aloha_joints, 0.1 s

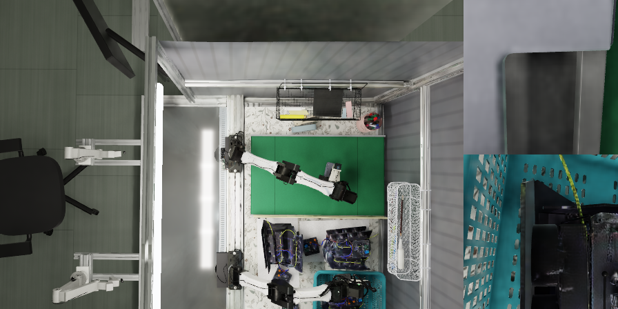R joints -2 130 114 -42 9 -12, 572 -338 115, 51 -15 -84, 9 -97 23, 32. L joints -21 151 144 -82 -14 -97, 490 163 55, 11 22 -97, 97 -25 5, 91. Camera 19 247 1993, -2 3 -100, 100 0 -2
[-0.362, 2.638, 2.519, -1.435, -0.250, -1.694, 1.00, -0.039, 2.277, 1.995, -0.727, 0.153, -0.212, 0.36]

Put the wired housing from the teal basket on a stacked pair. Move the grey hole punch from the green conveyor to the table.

[-0.363, 2.642, 2.518, -1.450, -0.268, -1.695, 1.00, -0.039, 2.283, 1.970, -0.708, 0.137, -0.217, 0.35]
